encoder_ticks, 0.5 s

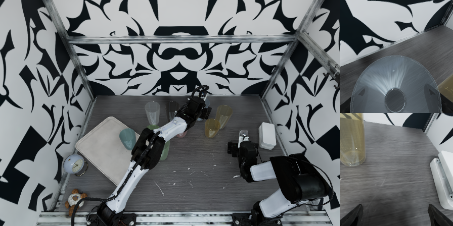R joints 8 92 18 46 21 -3, 361 -319 49, 86 -25 -45, -17 -96 22, 90. L joints -40 147 124 -2 -9 -4, 563 -123 114, 79 -43 -43, -48 -87 -1, 80. Camera -118 66 894, 63 -1 -78, 0 -100 0
2140,3100,2249,2575,2288,2011,90,1592,3715,3458,2020,1941,1999,80

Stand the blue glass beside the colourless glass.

2140,3100,2249,2575,2288,2011,90,1606,3665,3498,1962,1929,2050,56
